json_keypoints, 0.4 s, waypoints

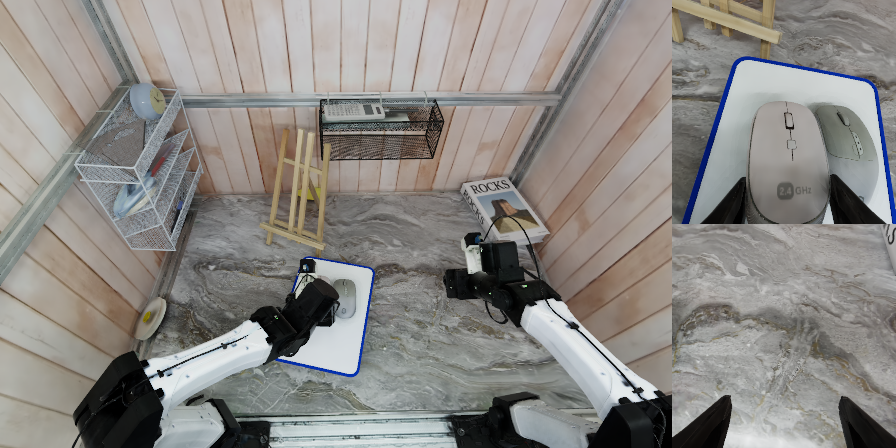R 313 -265 146, 62 7 -78, 7 -100 -3, 76. L 275 97 129, 70 -18 -69, -11 -98 14, 56. Camera -104 60 881, 63 -2 -77, -3 -100 0
{"right": {"points": [238.6, -272.8, 239.9, 309.5, -216.9, 147.5, 315.9, -312.7, 144.4]}, "left": {"points": [190.7, 118.5, 212.4, 270.4, 59.8, 134.6, 278.8, 135.0, 124.0]}}

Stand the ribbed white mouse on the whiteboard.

{"right": {"points": [217.3, -335.7, 227.8, 287.0, -268.2, 142.3, 311.4, -361.4, 142.9]}, "left": {"points": [183.5, 128.7, 215.2, 273.2, 89.3, 139.3, 273.6, 150.9, 133.0]}}
